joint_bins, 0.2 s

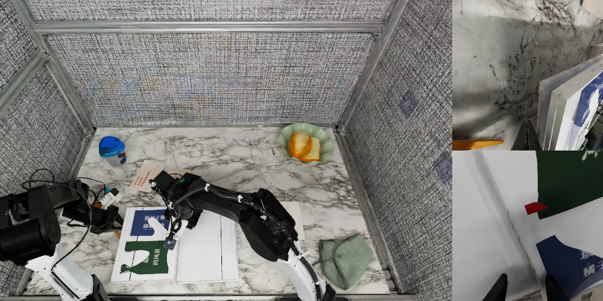R joints 56 128 105 -57 -4 -106, 254 96 56, 6 18 -98, 30 94 19, 40. L joints 22 104 54 -56 36 25, 250 296 29, 1 -63 -77, 3 -77 63, 0. Camera -124 -53 888, 64 0 -77, 0 -100 0

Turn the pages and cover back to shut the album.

129 131 133 126 128 129 110 128 128 128 129 127 128 0
